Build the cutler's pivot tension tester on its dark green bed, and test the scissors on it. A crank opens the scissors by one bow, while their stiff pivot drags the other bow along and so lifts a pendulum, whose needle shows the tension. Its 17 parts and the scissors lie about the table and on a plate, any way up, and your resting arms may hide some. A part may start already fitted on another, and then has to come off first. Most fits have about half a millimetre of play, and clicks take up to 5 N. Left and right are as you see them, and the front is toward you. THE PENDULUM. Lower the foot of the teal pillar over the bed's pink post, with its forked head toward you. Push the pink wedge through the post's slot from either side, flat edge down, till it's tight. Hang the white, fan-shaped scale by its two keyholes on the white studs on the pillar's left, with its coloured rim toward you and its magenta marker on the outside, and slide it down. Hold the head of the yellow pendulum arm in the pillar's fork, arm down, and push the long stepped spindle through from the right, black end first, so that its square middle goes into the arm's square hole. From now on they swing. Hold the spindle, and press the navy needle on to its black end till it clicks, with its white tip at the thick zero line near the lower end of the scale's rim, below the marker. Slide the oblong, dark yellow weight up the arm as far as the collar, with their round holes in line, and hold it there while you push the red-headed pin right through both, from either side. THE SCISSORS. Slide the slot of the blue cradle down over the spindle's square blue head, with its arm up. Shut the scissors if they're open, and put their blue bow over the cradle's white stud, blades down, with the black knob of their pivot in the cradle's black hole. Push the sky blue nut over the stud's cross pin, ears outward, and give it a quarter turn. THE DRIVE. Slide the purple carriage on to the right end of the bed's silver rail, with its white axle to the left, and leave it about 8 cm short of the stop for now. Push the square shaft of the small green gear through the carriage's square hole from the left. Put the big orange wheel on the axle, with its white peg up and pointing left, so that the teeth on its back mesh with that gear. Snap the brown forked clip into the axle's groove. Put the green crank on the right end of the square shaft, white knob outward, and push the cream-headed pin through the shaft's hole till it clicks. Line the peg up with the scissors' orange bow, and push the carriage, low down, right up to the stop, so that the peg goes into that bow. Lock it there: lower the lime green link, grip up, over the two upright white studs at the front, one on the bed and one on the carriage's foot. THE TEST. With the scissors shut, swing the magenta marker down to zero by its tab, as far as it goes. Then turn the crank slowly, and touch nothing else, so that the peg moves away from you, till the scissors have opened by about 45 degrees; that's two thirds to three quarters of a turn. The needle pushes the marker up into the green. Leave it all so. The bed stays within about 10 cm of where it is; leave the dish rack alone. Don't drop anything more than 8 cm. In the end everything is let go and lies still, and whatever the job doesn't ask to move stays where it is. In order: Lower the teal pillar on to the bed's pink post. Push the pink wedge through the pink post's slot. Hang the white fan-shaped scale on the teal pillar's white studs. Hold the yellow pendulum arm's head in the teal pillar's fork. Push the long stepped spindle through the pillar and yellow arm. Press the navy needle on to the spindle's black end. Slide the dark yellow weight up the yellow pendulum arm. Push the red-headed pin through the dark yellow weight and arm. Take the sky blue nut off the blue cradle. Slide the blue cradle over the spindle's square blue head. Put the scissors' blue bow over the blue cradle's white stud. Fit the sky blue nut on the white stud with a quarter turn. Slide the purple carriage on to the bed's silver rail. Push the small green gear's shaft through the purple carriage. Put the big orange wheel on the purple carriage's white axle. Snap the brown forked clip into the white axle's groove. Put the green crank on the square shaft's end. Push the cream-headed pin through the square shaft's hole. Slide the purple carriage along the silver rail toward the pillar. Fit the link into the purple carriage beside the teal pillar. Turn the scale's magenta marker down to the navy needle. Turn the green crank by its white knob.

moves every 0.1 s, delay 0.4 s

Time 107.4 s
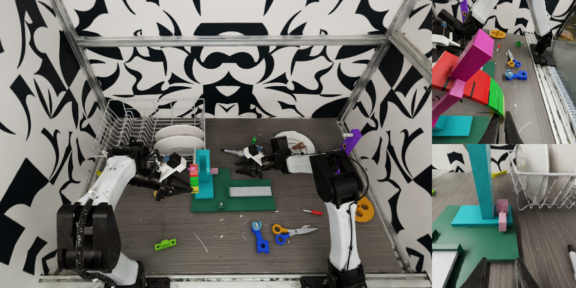C551 R524707390403526499498500600031 L485670346593537496503482402004

L500498490493500500496
L500498490493500500496
L499501492494500500496
L499504494494500501496
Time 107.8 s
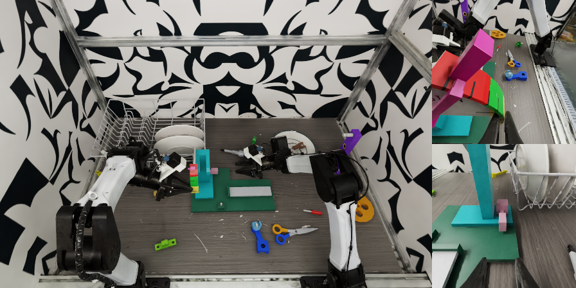C551 R524707390403526499498500600031 L485669346593537496504481402004

L499506495495500502496
L498509497495500503496
L498509497495500503496
L498508497495500503496
L498508497495500503496
L498508497495500503496
L498508497495500503496
L498508497495500503496
L498508497495500503496
L498508497496500502496
L499507497496500502496
L499507497496500502496
L499507497496500502496
L498507500498500502496
L498507503499500502496
L498507506501500502496
L498507506
L499503505
L499502504503500501496
L499502505503500501496
L499502505503500501496
L499502505503499501496
